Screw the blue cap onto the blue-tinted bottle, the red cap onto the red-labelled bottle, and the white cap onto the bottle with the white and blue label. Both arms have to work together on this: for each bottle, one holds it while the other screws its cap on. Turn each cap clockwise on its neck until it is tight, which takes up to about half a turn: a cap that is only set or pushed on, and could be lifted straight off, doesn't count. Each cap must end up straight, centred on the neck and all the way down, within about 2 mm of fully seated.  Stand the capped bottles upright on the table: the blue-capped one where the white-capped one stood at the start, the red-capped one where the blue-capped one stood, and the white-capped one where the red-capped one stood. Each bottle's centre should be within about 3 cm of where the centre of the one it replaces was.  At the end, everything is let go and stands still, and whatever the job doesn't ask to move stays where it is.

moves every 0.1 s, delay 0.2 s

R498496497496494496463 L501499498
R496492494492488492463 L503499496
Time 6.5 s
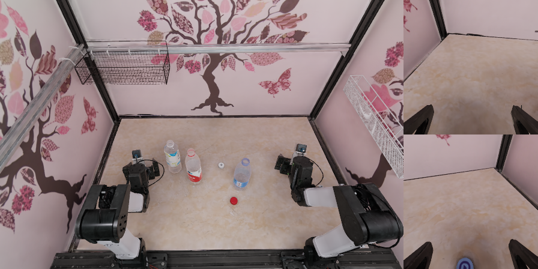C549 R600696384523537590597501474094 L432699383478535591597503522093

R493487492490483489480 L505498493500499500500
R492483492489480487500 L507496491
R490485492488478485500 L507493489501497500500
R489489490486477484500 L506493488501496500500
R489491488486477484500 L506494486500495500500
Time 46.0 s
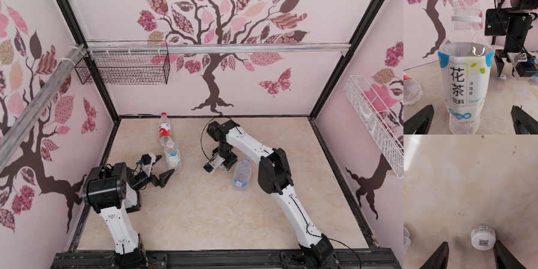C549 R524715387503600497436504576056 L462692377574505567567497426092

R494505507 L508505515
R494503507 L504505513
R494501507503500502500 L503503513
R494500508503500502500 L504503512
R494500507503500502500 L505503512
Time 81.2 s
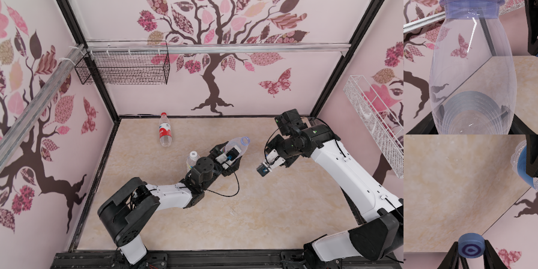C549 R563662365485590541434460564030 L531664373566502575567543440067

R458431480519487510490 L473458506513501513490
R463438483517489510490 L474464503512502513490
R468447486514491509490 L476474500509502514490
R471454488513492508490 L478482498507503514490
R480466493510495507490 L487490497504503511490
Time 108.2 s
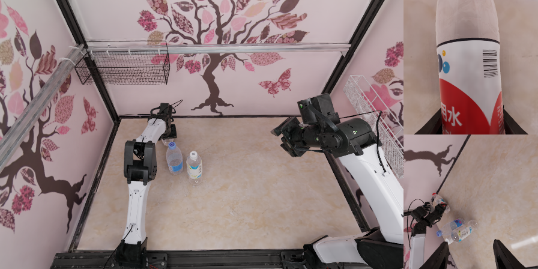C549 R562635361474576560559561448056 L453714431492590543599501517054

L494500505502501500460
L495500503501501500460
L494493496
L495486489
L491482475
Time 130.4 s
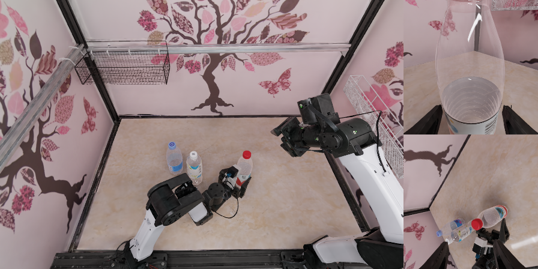C549 R562635361474576560559561448056 L542693364569503572572498431076

L474487470
L480483475503500496500
L479473475502500497500
L477467473500499500500
L477462476501499498500
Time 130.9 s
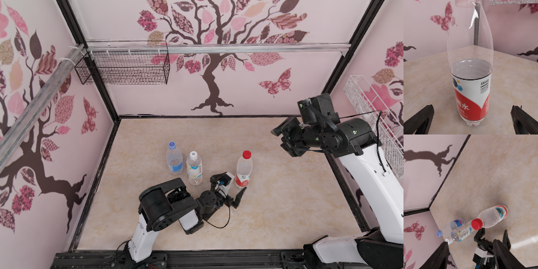C549 R562635361474576560559561448056 L534694355570507571572499430092

L483465483502499496500
L490488494
L494506497499499503500
L497510498498500503500
L498507498
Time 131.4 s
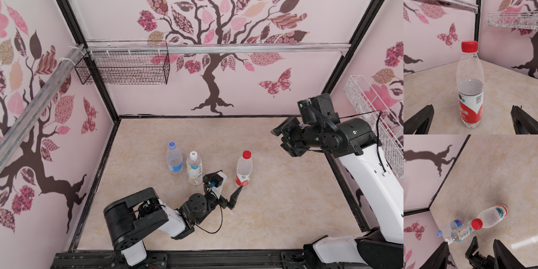C549 R562635361474576560559561448056 L527679349570499572572497430092

L499506498
L499505498
L499504498
L499503499
hold
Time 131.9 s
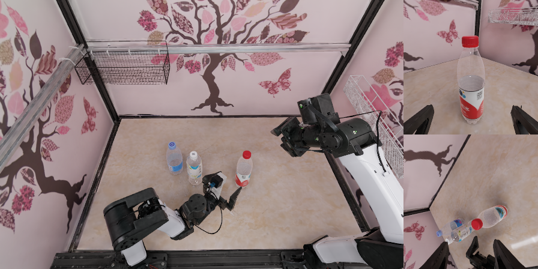C549 R562635361474576560559561448056 L527680348570501572572498431092

hold
hold
hold
hold
hold
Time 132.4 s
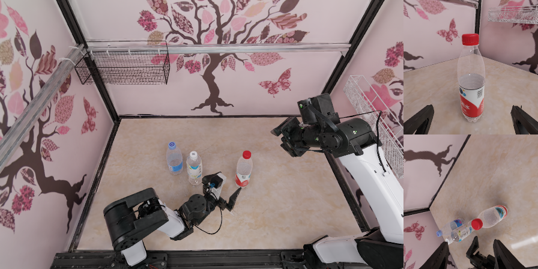C549 R562635361474576560559561448056 L527681348569502572572498431092

hold
hold
hold
hold
hold
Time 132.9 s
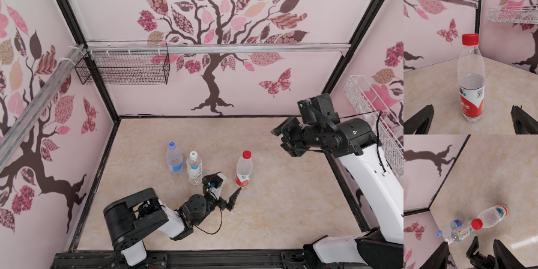C549 R562635361474576560559561448056 L527681348569502572572498431092

hold
hold
hold
hold
hold
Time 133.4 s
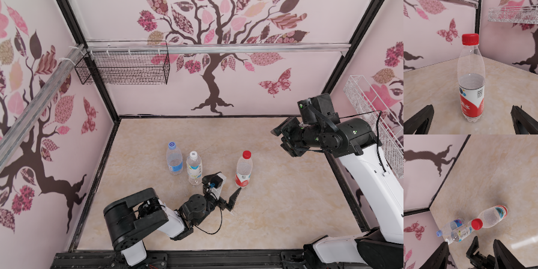C549 R562635361474576560559561448056 L527681348569502572572498431092

done
